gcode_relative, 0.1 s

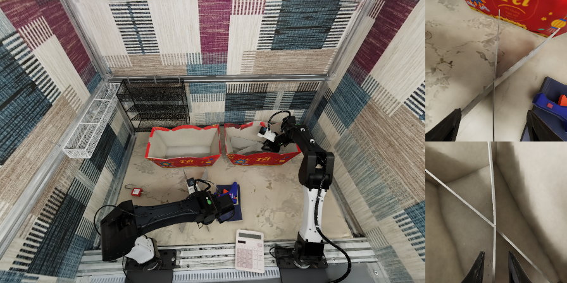R 529 -245 86, 26 54 -80, 90 -43 1, 29. L 204 122 129, 60 28 -75, 44 -90 2, 77. Camera -106 46 903, 64 0 -77, -1 -100 -1

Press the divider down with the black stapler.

T1 G91 G1 X0.1 Y1.2 Z-0.2 A0.0 B0.0 C0.0 S29.9
T2 G91 G1 X0.0 Y0.0 Z0.0 A0.0 B0.0 C0.0 S77.6
